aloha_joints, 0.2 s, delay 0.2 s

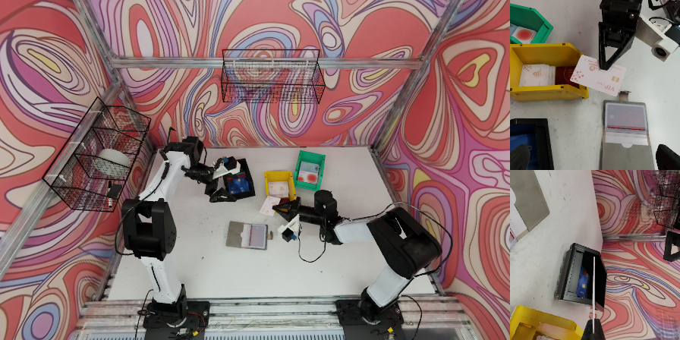R joints 27 99 34 47 -41 -96, 315 -20 121, 35 91 -21, 17 16 97, 1. L joints -7 108 98 -77 54 83, 345 129 212, -5 -80 -59, -100 3 4, 91. Camera -130 61 878, 64 -1 -77, -1 -100 0
[-0.125, 1.878, 1.703, -1.338, 0.941, 1.453, 1.00, 0.470, 1.722, 0.589, 0.817, -0.724, -1.676, 0.01]

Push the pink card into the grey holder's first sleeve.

[-0.193, 1.857, 1.595, -1.242, 0.940, 1.469, 1.00, 0.426, 1.838, 0.699, 0.918, -1.043, -1.735, 0.00]
